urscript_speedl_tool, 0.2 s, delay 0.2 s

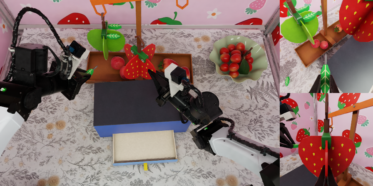R 31 599 350, -70 -12 70, 71 -1 71, 3. L -169 611 349, 51 65 56, 74 0 -68, 15. Camera 867, -1 90 43, 100 1 0

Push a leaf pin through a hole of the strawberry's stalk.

speedl(in_tool([0.000, 0.000, 0.000, 0.00, 0.00, 0.00]), a=5) # right
rq_move(255) # right
speedl(in_tool([0.115, 0.085, 0.006, -0.11, -0.01, 0.08]), a=5) # left
rq_move(255) # left
